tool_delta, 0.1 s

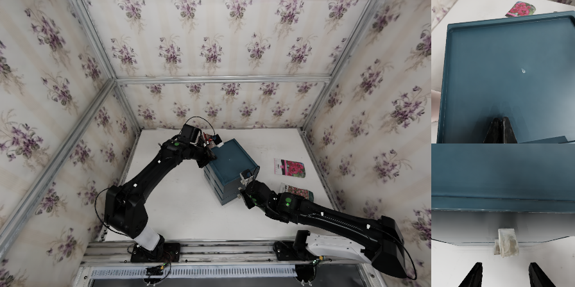R 132 720 349, -29 67 68, 88 -10 47, 44. L -9 657 472, 67 68 28, 38 1 -93, 0. Camera 889, 0 76 65, 100 0 0

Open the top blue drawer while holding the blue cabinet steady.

R478500490504471497501 L487502508498495497500
